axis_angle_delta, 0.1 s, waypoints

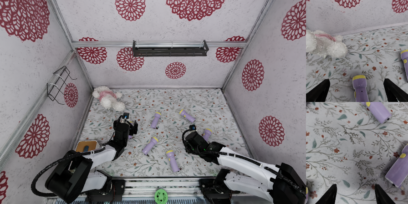R 219 -179 83, 60 4 -80, 13 -99 5, 59. L 343 211 132, 94 -1 -35, -7 -99 -15, 94. Camera -131 53 888, 64 -1 -77, -1 -100 0

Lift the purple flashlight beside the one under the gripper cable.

right position: -3.3 2.9 0.3; rotation: -0.26 0.96 -0.12 4.8; gripper: 5.9
left position: -0.3 -2.0 1.5; rotation: 0.77 -0.32 -0.55 4.2
